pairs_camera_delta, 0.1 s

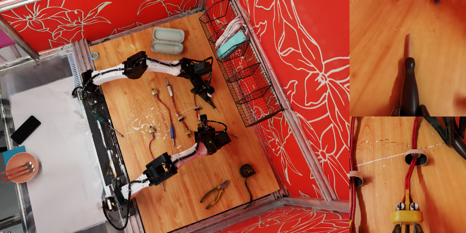R 133 49 1379, -17 -52 84, 98 -19 8, 14. L 177 -96 1461, 50 76 42, -77 61 -19, 18. Camera 1400, 1 -26 -97

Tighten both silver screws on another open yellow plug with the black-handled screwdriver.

R: position x=-1 y=+1 z=+3 rotation rx=-0.3 ry=-0.2 rz=+0.0 grip=-7 | L: grip=-13
